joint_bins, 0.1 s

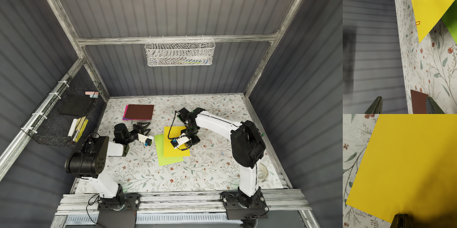R joints 37 115 89 -66 -12 -80, 271 -51 78, -16 15 -98, 88 47 -7, 6. L joints -1 101 29 52 43 98, 384 181 106, 67 -70 -25, -25 11 -96, 51. Camera -79 23 821, 62 2 -79, -1 -100 -3

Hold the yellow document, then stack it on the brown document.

126 120 121 129 128 126 4 126 129 128 131 133 128 139
